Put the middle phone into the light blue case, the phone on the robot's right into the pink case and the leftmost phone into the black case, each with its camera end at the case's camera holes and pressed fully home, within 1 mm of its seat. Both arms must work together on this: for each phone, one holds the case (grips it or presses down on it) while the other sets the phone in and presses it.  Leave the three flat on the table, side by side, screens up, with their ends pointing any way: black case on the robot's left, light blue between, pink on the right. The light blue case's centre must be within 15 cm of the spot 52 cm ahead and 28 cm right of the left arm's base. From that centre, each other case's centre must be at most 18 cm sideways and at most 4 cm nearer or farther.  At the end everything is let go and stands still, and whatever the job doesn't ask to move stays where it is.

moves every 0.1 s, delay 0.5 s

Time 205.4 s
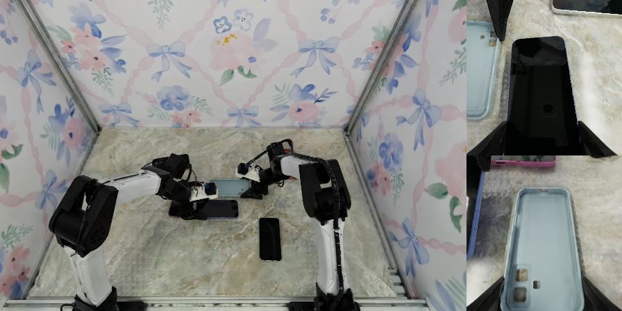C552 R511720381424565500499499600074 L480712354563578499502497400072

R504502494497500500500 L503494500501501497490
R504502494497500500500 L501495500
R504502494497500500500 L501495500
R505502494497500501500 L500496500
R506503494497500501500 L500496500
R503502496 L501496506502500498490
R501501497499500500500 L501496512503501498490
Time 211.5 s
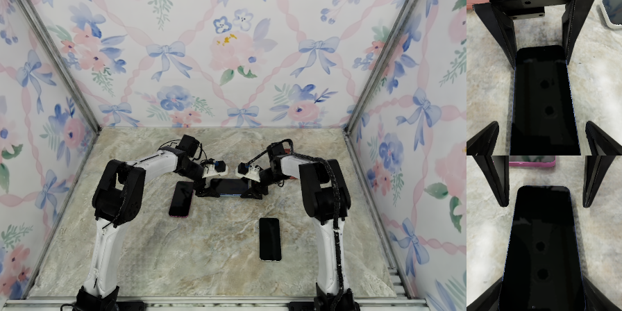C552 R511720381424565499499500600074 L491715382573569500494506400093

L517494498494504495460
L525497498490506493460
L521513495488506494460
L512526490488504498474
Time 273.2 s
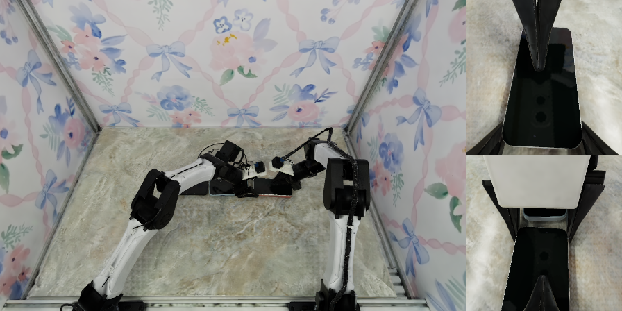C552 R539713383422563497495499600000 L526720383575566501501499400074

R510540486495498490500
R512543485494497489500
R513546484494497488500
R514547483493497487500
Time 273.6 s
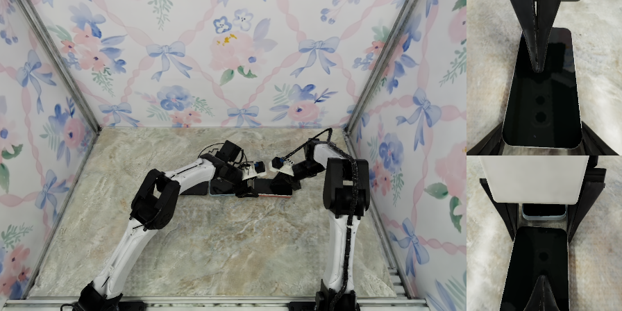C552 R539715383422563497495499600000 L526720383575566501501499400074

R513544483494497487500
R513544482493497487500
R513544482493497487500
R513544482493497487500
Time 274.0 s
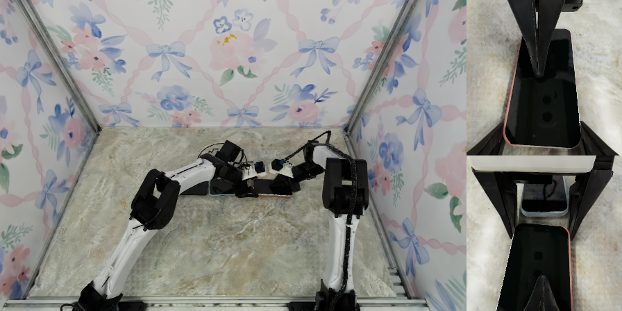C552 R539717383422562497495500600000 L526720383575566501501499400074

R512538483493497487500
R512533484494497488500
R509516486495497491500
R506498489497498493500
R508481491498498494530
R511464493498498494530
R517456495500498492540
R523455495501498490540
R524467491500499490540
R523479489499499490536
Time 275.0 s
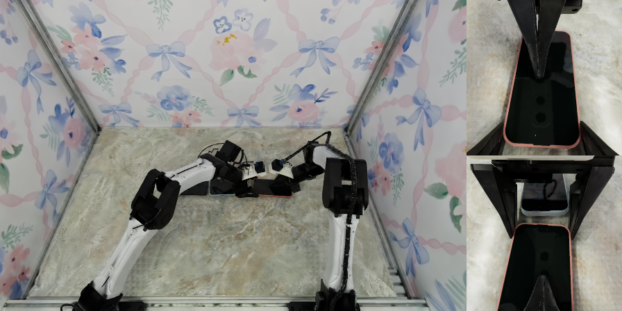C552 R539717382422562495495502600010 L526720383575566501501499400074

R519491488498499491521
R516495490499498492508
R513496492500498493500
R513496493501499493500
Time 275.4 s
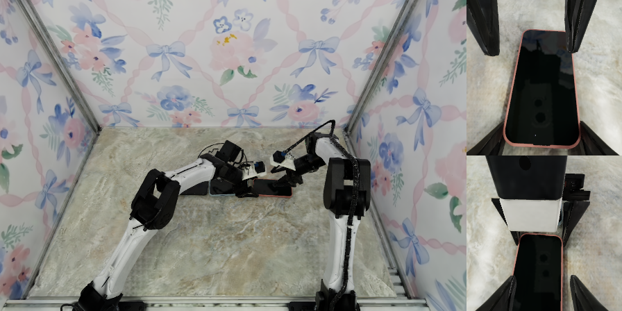C552 R541704385423564496494500600073 L526720383575566501501499400074

R513497494501499493500
R513498494501499493500
R513497494501499493500
R513497494501499493500
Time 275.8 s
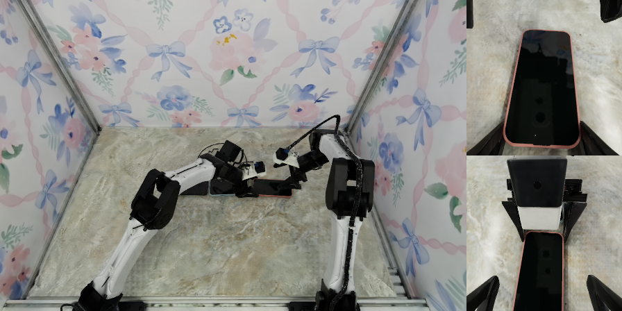C552 R542702383424565494494502600093 L526720383575566501501499400074

R513497494501499493500
R512497494501499493500
R512497494501499493500
R511497494501499494500
R510498494501499495500
R509499494500499495500
R509499494500499496500
R509498495500499496500
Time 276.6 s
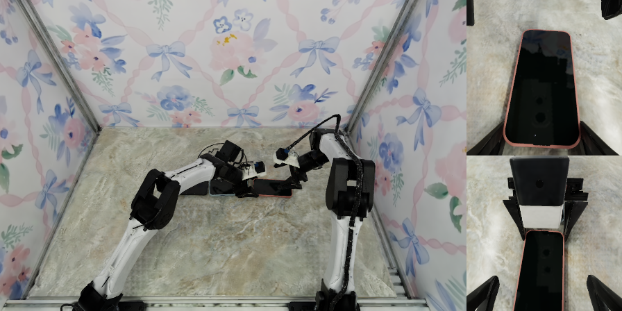C552 R543702383425566494494502600093 L526720383575566501501499400074

R509498495500499496500
R509498495500500496500
R508499496501500496500
R508499496501500496500
R508499496501500495500
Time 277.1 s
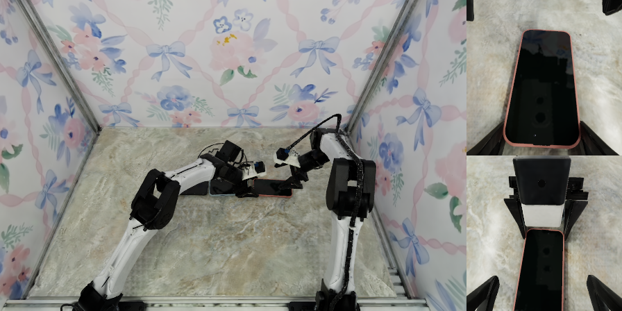C552 R543702383426567494494502600093 L526720383575566501501499400074

R508499496501500496500
R508499496500500496500
R508500496500500496500
R508500496500500496500
R508500496500500496500 L502491501501500498519
R508500496500500496500 L504481502502501495519
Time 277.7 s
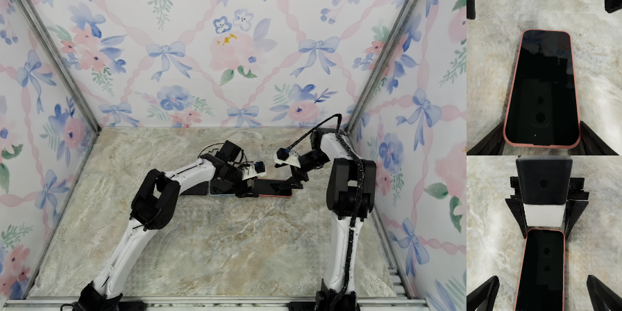C552 R544702383426567494494502600093 L526720383575566501501499400074

R508500496500500496500 L503482502502501496514
R507500496500500496500 L503482502502501496500
R505499492500503497500 L503475501502501496500
R503499488500507498500 L503468501503501496500
R503498479500518499500 L504447501505501495500
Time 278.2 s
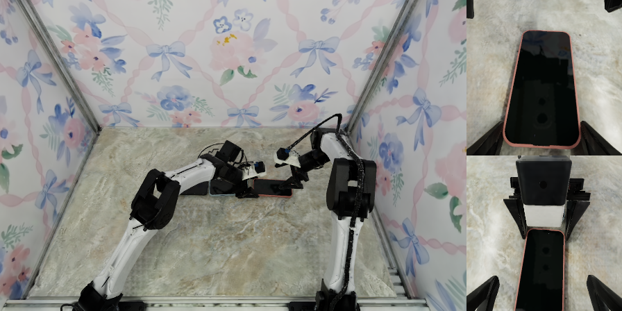C552 R544702383426567494494502600093 L526720383576565500501500400092

R505495476501528500500 L504426501506501494500
R506493472503539500500 L484417492507493495500
R507491476506546500500 L467410486509485494500
R508494478506551500500 L446419479509476495500
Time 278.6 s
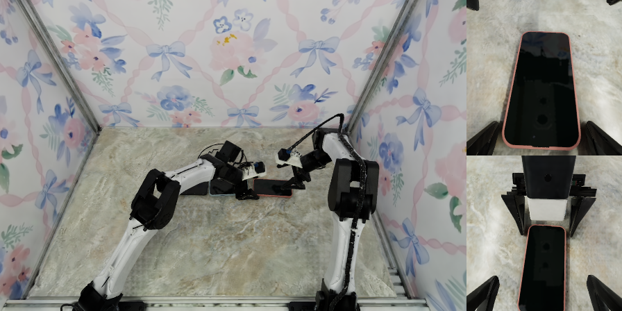C552 R545701380428569495495502600093 L526720383576565500501500400092

R510495482507553501500 L440429486512469494500
R512497488507552501500 L434446491512465494500
R511497489506550502500 L432458492511462495500
R510497495506544502500 L432462492511462495500
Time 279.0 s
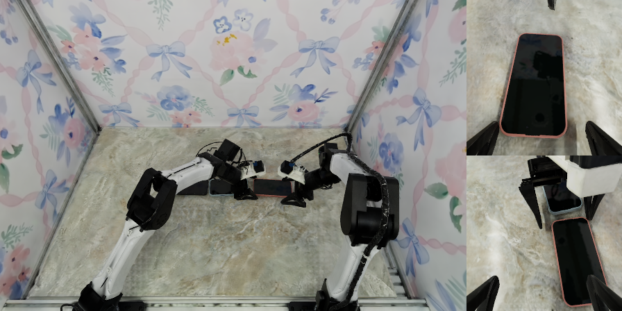C552 R547700359432571518532506595093 L518712373573569502507495400093

R511497497505539502500 L432462492511461495500
R511497503504530502500 L431463492511461495500
R510497506503524502500 L430467491510461495500
R508497510503516501500 L432472491509463495500
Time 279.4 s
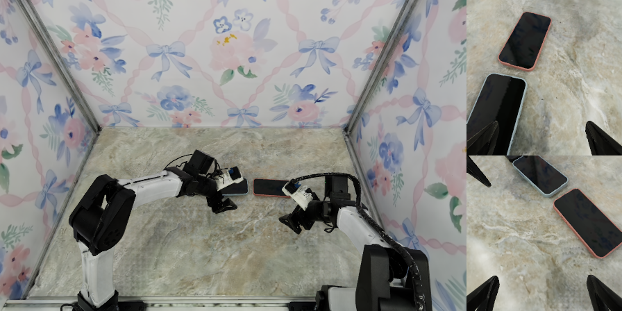C552 R548701347447571546567502574093 L496706361566572521534496406093

R504497512504510501500 L435476490508465495500
R502496512504506501500 L445479493506470496500
R500495512505503501500 L452483493505474497500
R499494512505502501500 L466485497504481497500
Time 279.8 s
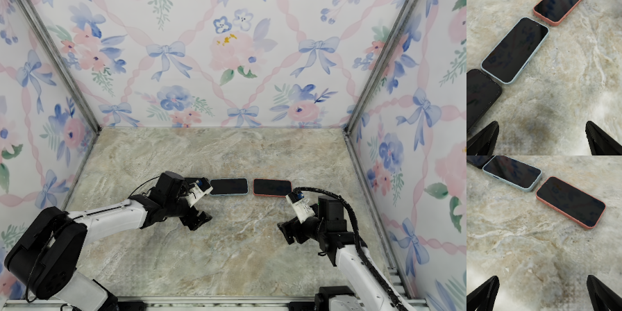C552 R550701342463571561586501551093 L472704350552573544565499424093

R498494512506501500500 L476488498504486498500
R498494512506501500500 L487486503504491498500
R498494512506501500500 L494485506505494498500
R498494511506501501500 L497483508506496498500
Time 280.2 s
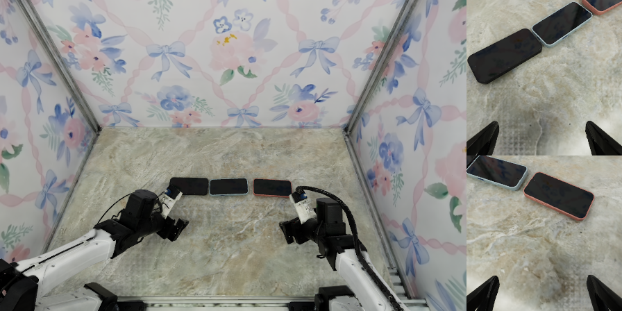C552 R552702342468571562590502544093 L452703342535571561586500450093

R498494511506501501500 L498482508506497497500
R498494511506501501500 L499482508506498497500
R498493512506501501500 L500482508506498497500
R498493512506501501500 L500481508507498497500
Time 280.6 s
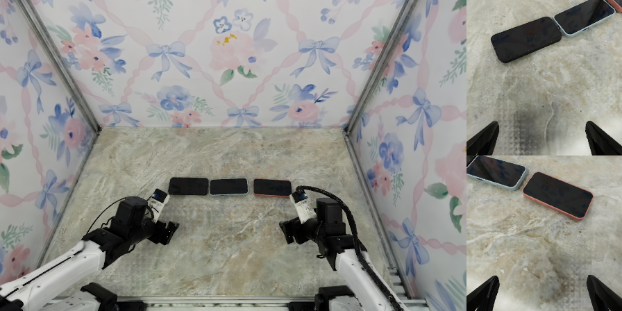C552 R552702342468572562590502544093 L448704340531573562590499456093

R498493512506501501500 L501481508507498498500
R498493512506501501500 L501481508507498498500
R498493512506501501500 L501481508507499497500
R498494511505500500500 L501481509507499497500
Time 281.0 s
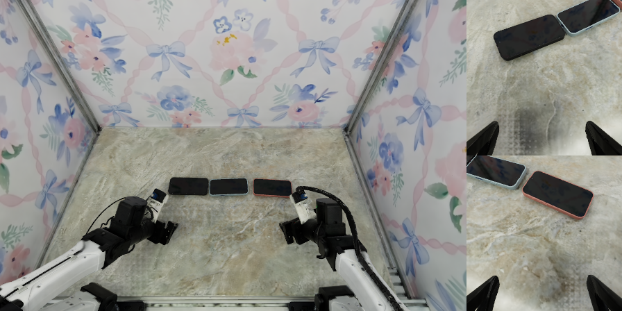C552 R552702341468572562590502544093 L448704340530573562590499457093

R498495509504500500500 L501481508507499497500
R499496507504500500500 L501481508507499497500
R499495506503500500500 L501481508507499498500
R499496505 L501481509507499498500
R499496505 L501481509507499498500
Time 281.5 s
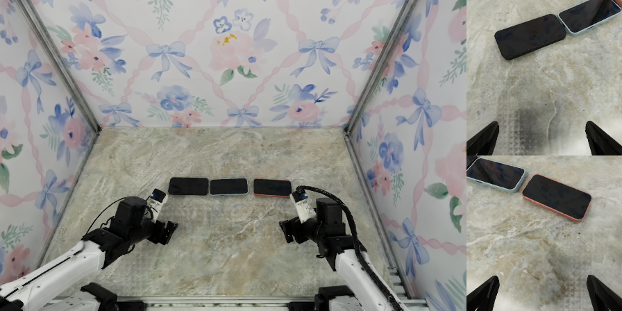C552 R552701343468570564590502543093 L447704340529573562591499458093

R499496505 L502481509507499497500
R499496504 L502481508507499497500
R499496505 L502481509507499497500
R499496505 L501481509507499497500
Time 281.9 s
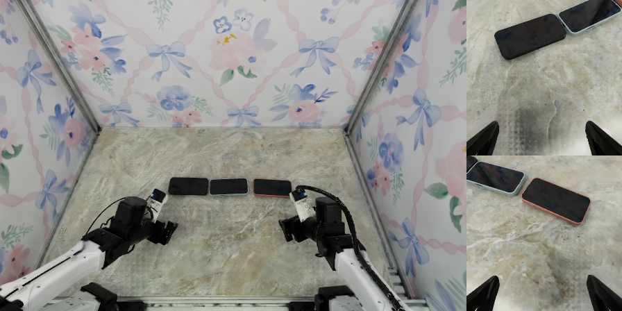C552 R552701343468570564590501543093 L447704340529573562591499458093

R500496505 L501481508507499497500
R500496505 L501481509507499498500
R499496505 L502481509507499498500
R499496505 L502481509507499498500
R499496505 L502481508507499497500
R500496504 L502481508507499497500
R500496505 L502481508507499497500
R499496504 L502481508507499497500
R499496504 L502481508507499497500
R500496503 L502481508507499497500
R500496504 L502482508506499498500
R500496503 L502486507505499498500
R500496503 L502490507504500499500
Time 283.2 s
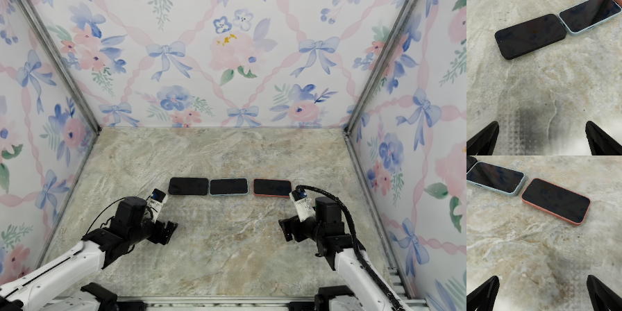C552 R551701344468569565590501543093 L447704340529573562591499458093

R500497503 L502490507504500499500
R500496504 L502490506504500499500
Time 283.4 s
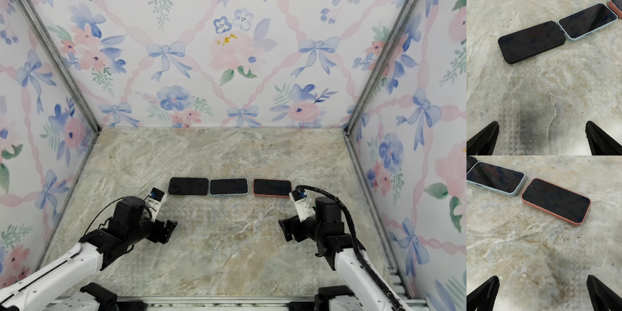C552 R551701344468569565590501543093 L447702341530571564591499458093

done
